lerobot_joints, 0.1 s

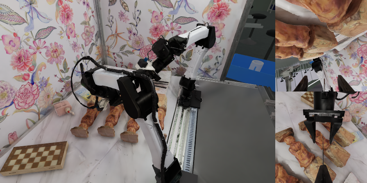R joints 58 69 62 -35 18 -8, 230 -36 246, 65 43 -63, 72 -62 31, 1. L joints -26 119 104 -74 48 -68, 309 15 164, -31 -68 -67, 72 -63 30, 51. Camera 11 595 675, 28 -75 -59, -94 -34 -1
{"right_j1.pos": 57.7, "right_j2.pos": 69.1, "right_j3.pos": 62.4, "right_j4.pos": -34.9, "right_j5.pos": 18.5, "right_j6.pos": -8.2, "right_grip.pos": 1, "left_j1.pos": -25.8, "left_j2.pos": 119.3, "left_j3.pos": 103.9, "left_j4.pos": -73.7, "left_j5.pos": 48.5, "left_j6.pos": -67.8, "left_grip.pos": 54}

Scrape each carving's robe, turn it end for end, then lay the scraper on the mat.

{"right_j1.pos": 59.2, "right_j2.pos": 67.2, "right_j3.pos": 64.3, "right_j4.pos": -40.0, "right_j5.pos": 18.9, "right_j6.pos": -5.4, "right_grip.pos": 0, "left_j1.pos": -22.8, "left_j2.pos": 118.7, "left_j3.pos": 102.2, "left_j4.pos": -76.1, "left_j5.pos": 48.0, "left_j6.pos": -62.8, "left_grip.pos": 54}
